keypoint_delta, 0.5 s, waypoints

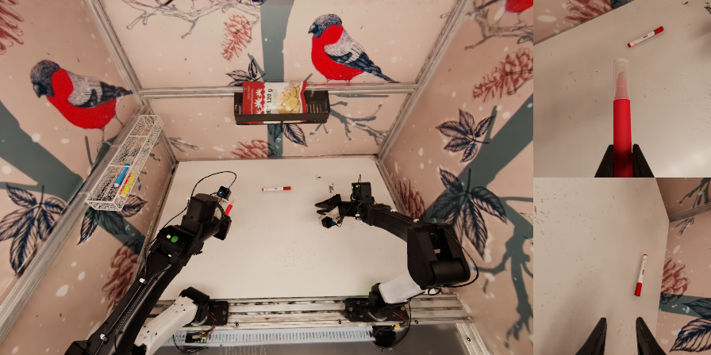R 205 768 467, -77 53 36, -29 -79 53, 28. L -152 638 356, 19 72 67, 92 11 -38, 14. Camera 881, -1 77 64, 100 1 0

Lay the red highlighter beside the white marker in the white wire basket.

R514482506505502508505494514 L396417504456495518481495503
